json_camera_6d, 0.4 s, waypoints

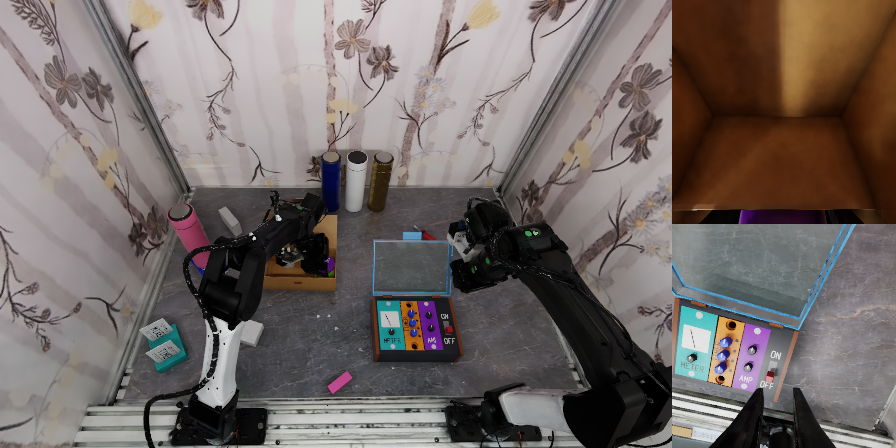R 287 132 759, -8 42 90, 96 -20 18, 23. L -33 121 967, 35 58 73, 1 -78 62, 51. Camera 882, 1 -62 -78
{"right": {"position": [0.287, 0.132, 0.759], "rotation": [-0.256, -0.883, 0.394, 0.964, -0.201, 0.176], "gripper": 0.023}, "left": {"position": [-0.033, 0.121, 0.967], "rotation": [-0.936, 0.212, 0.281, 0.009, -0.784, 0.620], "gripper": 0.051}}

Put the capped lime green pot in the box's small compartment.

{"right": {"position": [0.286, 0.133, 0.759], "rotation": [-0.254, -0.883, 0.395, 0.964, -0.199, 0.176], "gripper": 0.023}, "left": {"position": [-0.033, 0.121, 0.967], "rotation": [-0.935, 0.215, 0.283, 0.008, -0.783, 0.622], "gripper": 0.063}}
